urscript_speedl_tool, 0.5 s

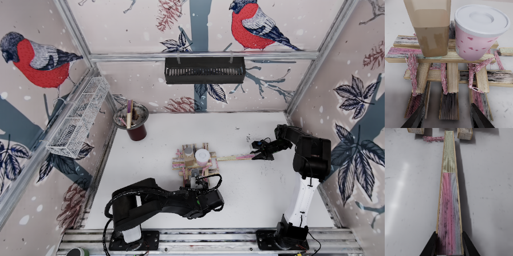R 321 860 507, -69 72 0, -7 -7 99, 31. L 6 840 351, -6 53 84, 100 -4 9, 56. Camera 895, -1 77 63, 100 1 0

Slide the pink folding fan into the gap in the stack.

speedl(in_tool([0.002, 0.002, 0.008, 0.01, -0.01, 0.00]), a=5) # right
rq_move(192) # right
speedl(in_tool([-0.005, 0.011, 0.003, 0.00, 0.01, 0.00]), a=5) # left
rq_move(103) # left
